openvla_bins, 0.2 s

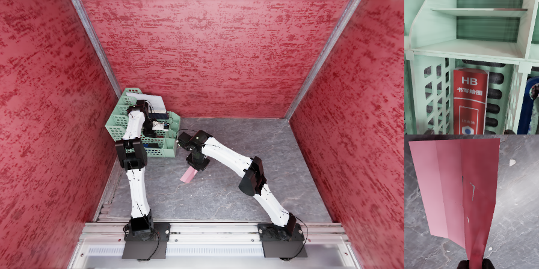R -25 176 842, -6 63 78, 83 46 -32, 8. L -290 -11 1012, 15 42 90, 1 91 -42, 51. Camera 890, 1 -63 -78

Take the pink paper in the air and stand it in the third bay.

154 112 121 125 130 144 0 141 129 96 136 152 116 147
